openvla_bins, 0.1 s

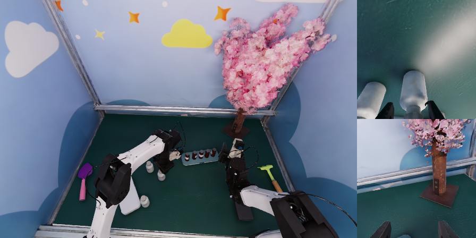R 253 132 805, 17 -64 75, 97 22 -2, 54. L -79 257 840, -8 71 69, 63 58 -52, 41. Camera 860, 0 -68 -73

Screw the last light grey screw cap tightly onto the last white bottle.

128 128 128 128 128 128 151 128 123 122 128 128 128 117
